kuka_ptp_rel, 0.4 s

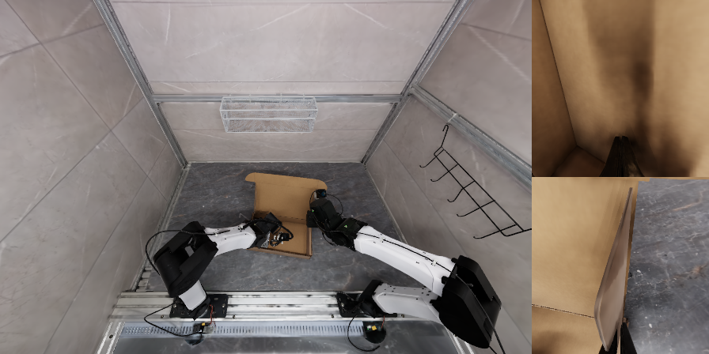R joints 38 76 44 -18 23 30, 315 -142 130, 71 6 -70, 2 -100 -7, 4. L joints -48 99 49 -19 -18 53, 275 75 15, 45 -6 -89, -88 12 -45, 0. Camera -51 66 801, 65 -1 -76, 0 -100 0

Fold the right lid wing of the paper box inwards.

R: PTP_REL {A1 5.44, A2 13.47, A3 15.53, A4 -19.01, A5 11.19, A6 19.24}
R: GRIP(3.9)
